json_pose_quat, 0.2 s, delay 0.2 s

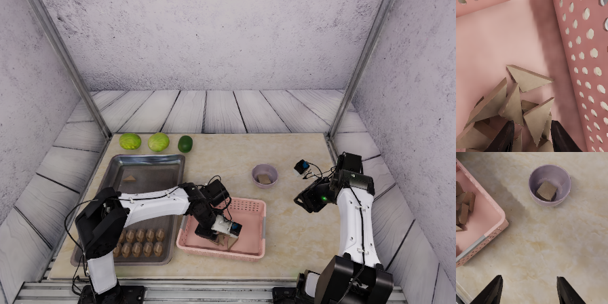R 266 -311 191, 43 37 -82, 64 -77 -1, 54. L 193 -27 51, -10 -32 -94, -93 36 -2, 35. Camera -166 -79 887, 67 2 -74, 1 -100 -2
{"right": {"position": [0.266, -0.311, 0.191], "rotation": [0.105, -0.897, -0.325, -0.280], "gripper": 0.054}, "left": {"position": [0.193, -0.027, 0.051], "rotation": [0.135, 0.554, -0.815, 0.104], "gripper": 0.035}}

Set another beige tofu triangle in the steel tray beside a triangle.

{"right": {"rotation": [0.104, -0.898, -0.324, -0.279], "gripper": 0.055}, "left": {"position": [0.191, -0.024, 0.042], "rotation": [0.133, 0.559, -0.812, 0.102], "gripper": 0.034}}
